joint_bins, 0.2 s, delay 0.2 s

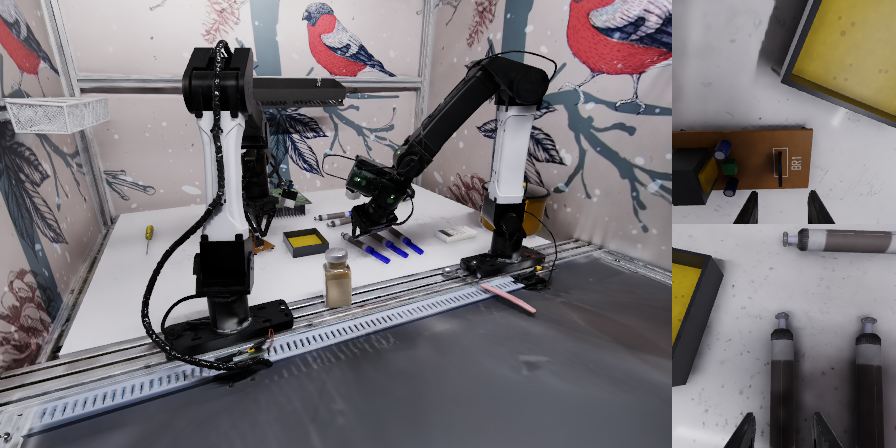R joints 64 92 43 -17 31 47, 215 -48 43, 60 11 -79, 18 -98 0, 37. L joints -20 106 73 -57 1 50, 311 189 55, -1 1 -100, -94 -34 1, 31. Camera -511 336 390, 85 -37 -37, -40 -92 0

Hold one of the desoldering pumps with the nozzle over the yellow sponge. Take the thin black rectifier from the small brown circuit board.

128 129 127 130 128 128 101 128 129 126 131 128 127 59
